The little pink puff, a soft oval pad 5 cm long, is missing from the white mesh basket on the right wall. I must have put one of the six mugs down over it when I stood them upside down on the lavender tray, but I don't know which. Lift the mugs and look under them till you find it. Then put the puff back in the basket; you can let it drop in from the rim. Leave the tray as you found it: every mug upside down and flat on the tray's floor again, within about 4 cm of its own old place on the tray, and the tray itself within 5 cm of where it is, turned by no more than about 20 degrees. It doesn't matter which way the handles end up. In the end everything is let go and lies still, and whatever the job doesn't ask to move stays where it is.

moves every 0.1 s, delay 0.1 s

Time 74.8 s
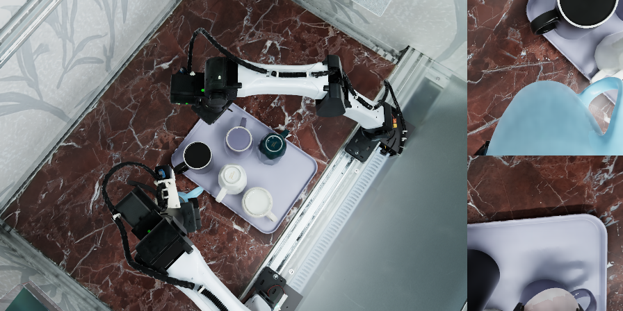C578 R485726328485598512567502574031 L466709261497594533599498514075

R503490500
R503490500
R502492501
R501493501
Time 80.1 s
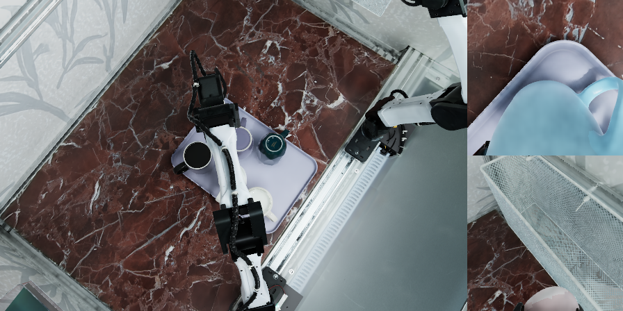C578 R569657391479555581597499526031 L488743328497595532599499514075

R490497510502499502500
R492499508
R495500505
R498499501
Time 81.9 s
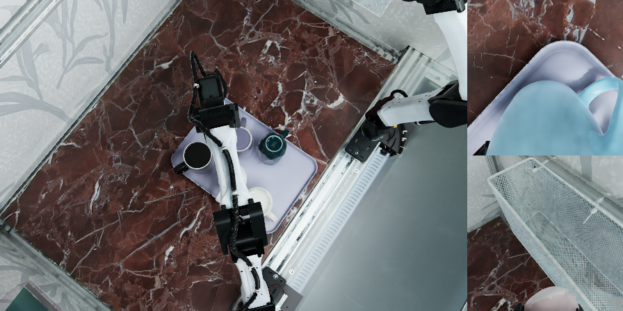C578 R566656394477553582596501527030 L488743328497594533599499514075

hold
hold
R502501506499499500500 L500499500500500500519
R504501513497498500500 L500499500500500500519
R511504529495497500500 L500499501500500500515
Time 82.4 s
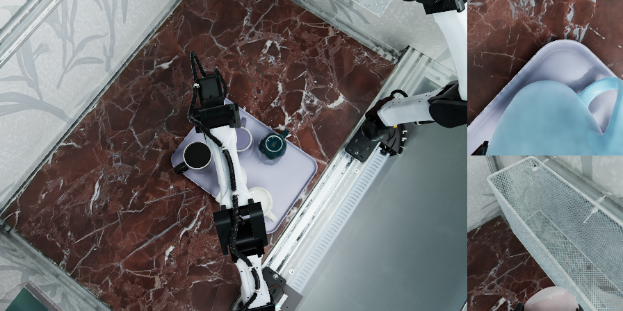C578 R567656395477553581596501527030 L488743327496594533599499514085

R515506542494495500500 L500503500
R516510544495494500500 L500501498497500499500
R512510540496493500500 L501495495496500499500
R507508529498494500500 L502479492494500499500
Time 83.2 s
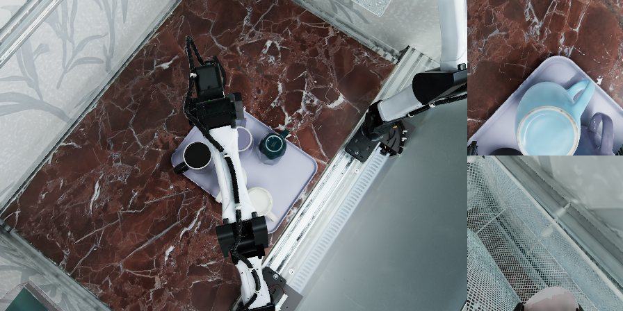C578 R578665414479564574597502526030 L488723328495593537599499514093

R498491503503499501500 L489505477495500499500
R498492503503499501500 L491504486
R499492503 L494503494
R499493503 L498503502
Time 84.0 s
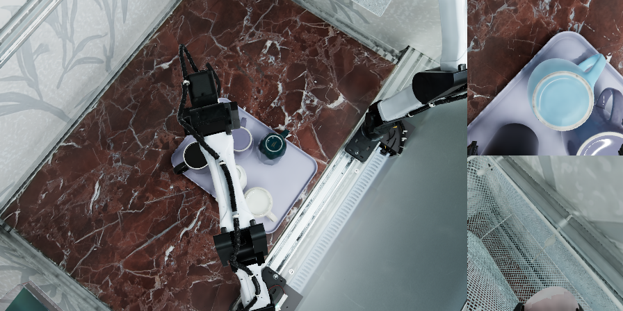C578 R577663415477561576596502528030 L485723321495594533599500515093

L500504501
L500503501
L500503500
L500503500
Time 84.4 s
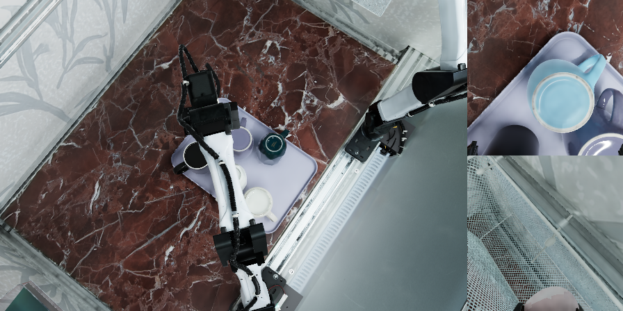C578 R577663415477561576596502528030 L485723321496594533599500514093

L500503500
hold
L500502500
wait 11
R500501500499500500527 L496500495501498500500
R500501500499500500527 L492498490501496501500
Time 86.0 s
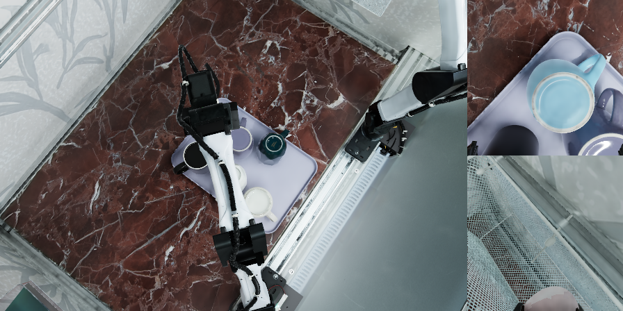C578 R577663415477561576596502528035 L485724321496594533599499514093

R500501500499500500517 L483495476503492502500
R500500500 L476482467506488503500
L469471455509484504500
L465467451510481506500
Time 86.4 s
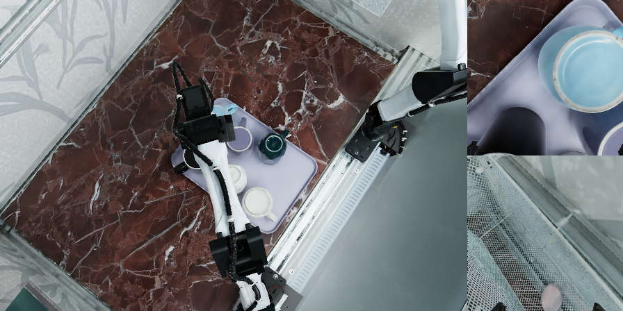C578 R577663415477562575596502528056 L481729311496596528598498521093

R499496495500501500500 L464473445508480505500
R499493488500502499500 L466481443506481504500
R494486473 L467485442504481504500
R491481460499503499500 L468487440503481503500
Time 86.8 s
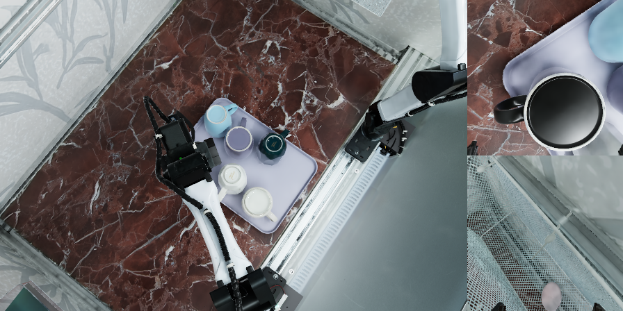C578 R577662414477562575596502528056 L471723292488595530592499539093

R488477450499503499500 L469486440503482503500
R491474447499504499500 L470487438503483503500
R495478458501504500500 L474488443503485503500
R497484471501504501500 L479490448503487502500
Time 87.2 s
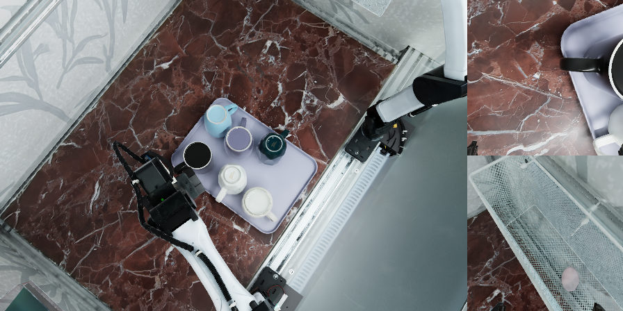C578 R570654401474562574595501532056 L460722271481594527582500558093

R503495485500505500500 L488492462501491501500
R504499493500505500500 L496496473500495499500
R505501497500505499500 L503497486
R504500498500504499500 L507498492
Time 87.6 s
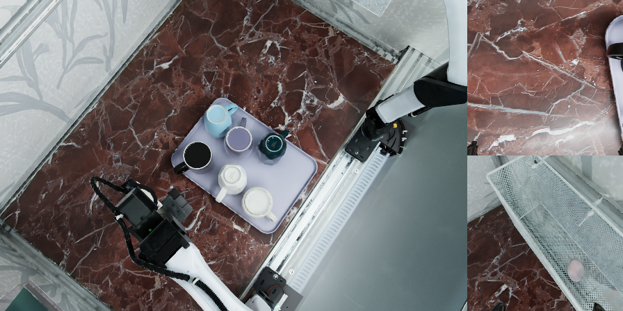C578 R569652396475561575595502530056 L455720259477594526574500567093

R504500498 L506497495
R503499499 L506496496
R502499499 L505496496
L504496496
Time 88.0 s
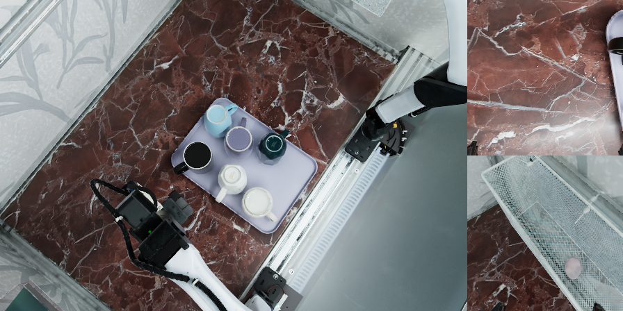C578 R569652396477562575596501528056 L455721258478594525574499567093

L503497498
hold
hold
hold
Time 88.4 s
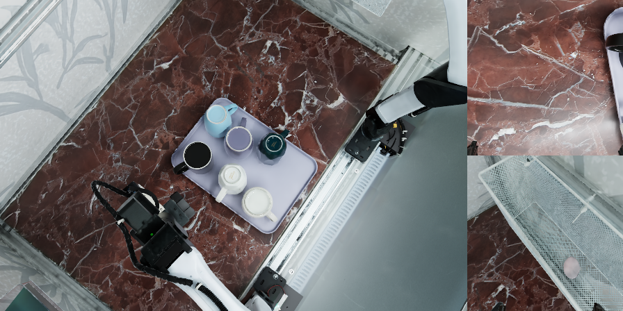C578 R570652396478562576596501527056 L456719258478594526575499567093

hold
hold
hold
hold
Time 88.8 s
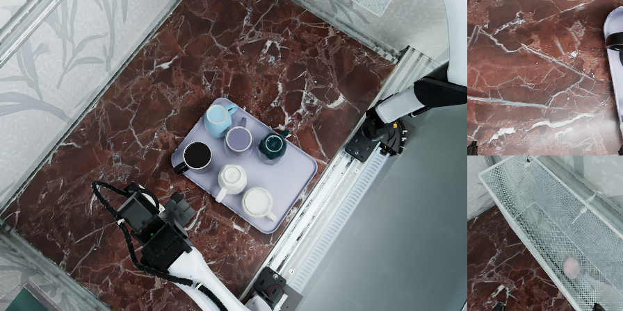C578 R570652396478562576596501527056 L456720258478594526575499567093

hold
hold
hold
hold
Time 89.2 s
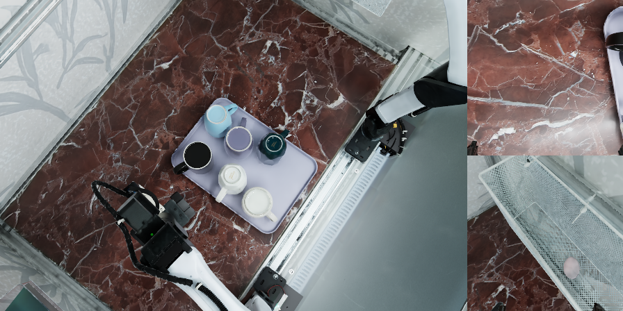C578 R570652396478562576596501527056 L456720258478594526575499567093

hold
hold
hold
hold
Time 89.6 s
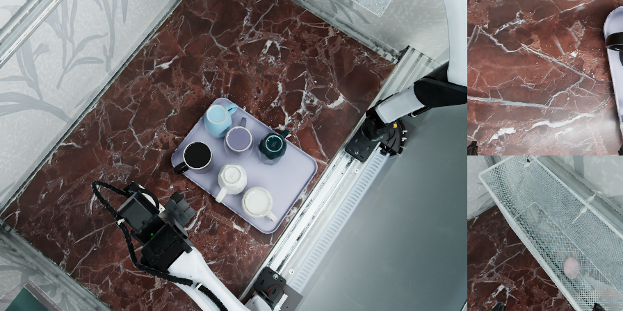C578 R570652396478562576596501527056 L456720258478594526575499567093

done
